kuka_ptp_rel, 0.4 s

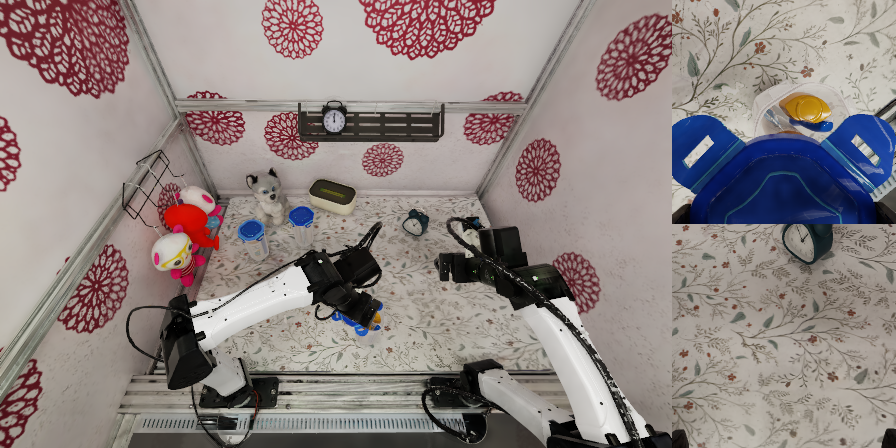R joints 9 56 65 -61 0 7, 252 -258 266, 64 10 -76, 9 -99 -6, 92. L joints -61 88 81 -63 4 -29, 156 -1 201, 12 -32 -94, -56 -80 20, 85. Camera -130 53 879, 64 0 -77, 0 -100 0

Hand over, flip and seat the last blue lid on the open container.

R: PTP_REL {A1 -0.68, A2 2.12, A3 1.66, A4 0.65, A5 -0.84, A6 -0.10}
R: GRIP(93.0)
L: PTP_REL {A1 -6.40, A2 1.38, A3 -0.07, A4 -0.93, A5 -1.50, A6 2.00}
L: GRIP(77.9)
